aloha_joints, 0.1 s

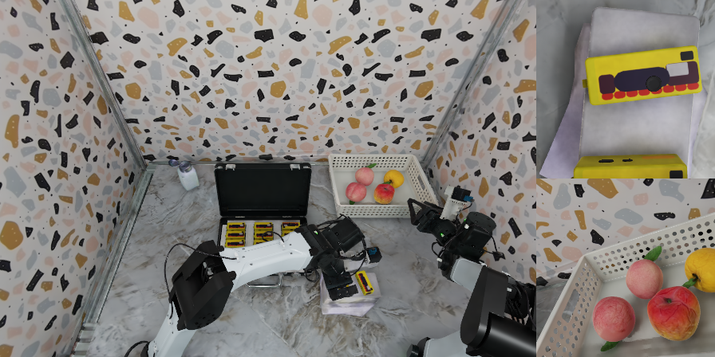R joints -27 85 34 38 -40 17, 402 -388 186, 96 23 -18, 14 -90 -42, 59. L joints -62 120 99 -44 8 18, 217 -153 106, 8 -46 -88, -99 -14 -1, 94. Camera -126 47 873, 67 0 -74, 1 -100 0
[-1.084, 2.087, 1.732, -0.761, 0.148, 0.321, 0.99, -0.475, 1.489, 0.596, 0.661, -0.696, 0.305, 0.62]

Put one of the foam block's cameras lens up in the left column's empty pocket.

[-1.085, 2.130, 1.733, -0.753, 0.146, 0.312, 0.99, -0.475, 1.489, 0.596, 0.661, -0.696, 0.305, 0.63]
